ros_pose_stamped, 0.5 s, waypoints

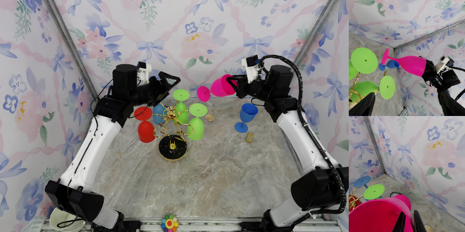R 476 -156 406, 73 66 -19, 65 -75 -10, 13. L 393 82 439, 59 -76 -27, -20 -46 87, 92. Camera -110 62 902, 62 1 -78, 1 -100 -1
right_pose: {position: {x: 0.4756, y: -0.1561, z: 0.4055}, orientation: {x: -0.735, y: -0.239, z: -0.579, w: 0.260}}
right_gripper: {position: 0.0129}
left_pose: {position: {x: 0.3931, y: 0.0819, z: 0.4388}, orientation: {x: 0.792, y: 0.082, z: 0.319, w: 0.514}}
left_gripper: {position: 0.0916}

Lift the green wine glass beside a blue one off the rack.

right_pose: {position: {x: 0.5151, y: -0.1517, z: 0.2636}, orientation: {x: -0.900, y: -0.192, z: -0.364, w: 0.143}}
right_gripper: {position: 0.0000}
left_pose: {position: {x: 0.4130, y: 0.0820, z: 0.3899}, orientation: {x: 0.883, y: -0.114, z: 0.376, w: 0.258}}
left_gripper: {position: 0.0923}
